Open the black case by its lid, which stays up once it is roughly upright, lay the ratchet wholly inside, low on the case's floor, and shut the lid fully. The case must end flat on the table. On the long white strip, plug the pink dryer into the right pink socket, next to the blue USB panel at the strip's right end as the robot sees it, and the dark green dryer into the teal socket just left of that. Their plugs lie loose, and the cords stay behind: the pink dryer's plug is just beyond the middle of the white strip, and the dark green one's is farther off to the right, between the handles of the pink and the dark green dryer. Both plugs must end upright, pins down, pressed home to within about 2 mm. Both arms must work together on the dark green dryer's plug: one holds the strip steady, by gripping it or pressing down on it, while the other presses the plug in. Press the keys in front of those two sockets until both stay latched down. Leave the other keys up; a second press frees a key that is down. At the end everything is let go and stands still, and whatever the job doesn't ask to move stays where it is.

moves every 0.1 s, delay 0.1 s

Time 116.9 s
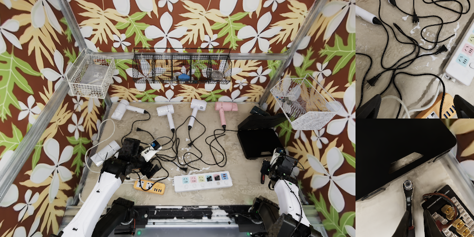C552 R623711333532578554589494455021 L472687331548578539564499423095

R494500506503493500500
R495500506503494501500
R495499506504495501500
R496500505503496501500
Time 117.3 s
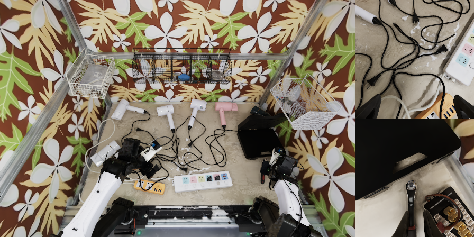C552 R623711333530577556591495459021 L472687331548578539564499423095

R497500503502498500500
R499498502
hold
hold
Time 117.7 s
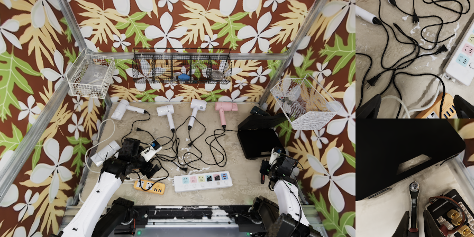C552 R622711334528576558592496461021 L472687331548578539564499423095

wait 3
R500509501495500503500
R499516502491499505500
R499515503492499505500
R500512504492499505500
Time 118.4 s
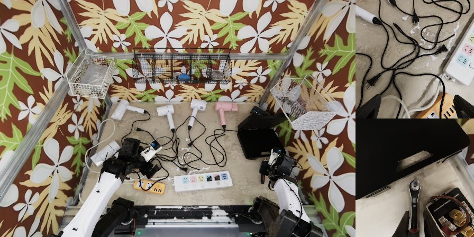C552 R621715333526580554592497461021 L472687331548578539564499423095

R501504507495499503500
R502499509497499502500
R502501507497499502500
R501503506497499502500
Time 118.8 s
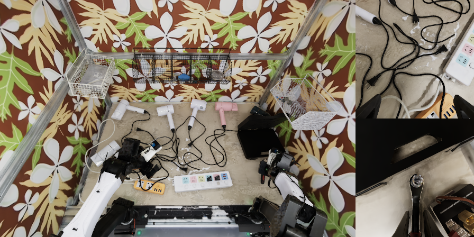C552 R621719333522585547592498461021 L472687331548578539564499423095

R501503506497499502500
R502503506497499502500
R502502507497499502500
R502502507497499502500
